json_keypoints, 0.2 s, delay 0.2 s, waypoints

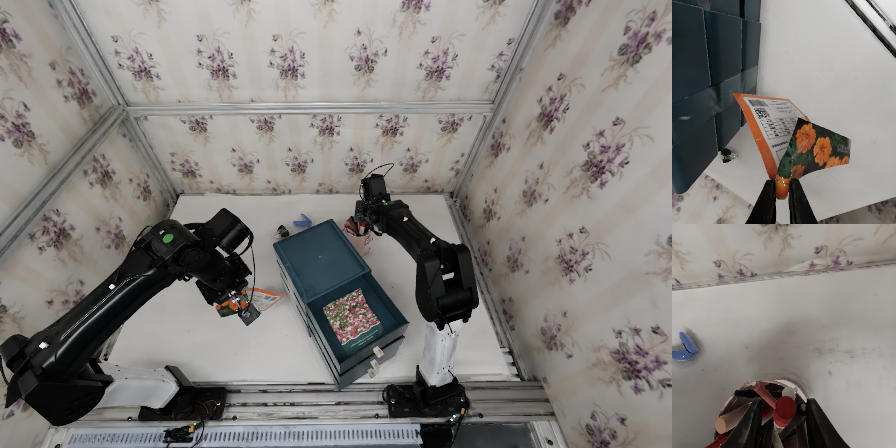R 509 -180 157, 69 6 -72, -5 -99 -13, 30. L 190 143 247, 18 -14 -97, -61 76 -23, 7. Camera -140 -69 866, 65 -1 -76, -1 -100 0
{"right": {"points": [426.3, -188.0, 243.6, 510.2, -155.7, 160.2, 507.9, -204.9, 153.7]}, "left": {"points": [168.1, 160.3, 363.6, 181.7, 153.4, 243.7, 198.4, 132.6, 250.0]}}

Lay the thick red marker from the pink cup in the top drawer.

{"right": {"points": [424.8, -188.2, 234.0, 509.2, -155.9, 151.2, 506.9, -205.4, 144.7]}, "left": {"points": [169.3, 159.9, 363.6, 184.2, 150.4, 244.5, 196.4, 135.2, 248.9]}}
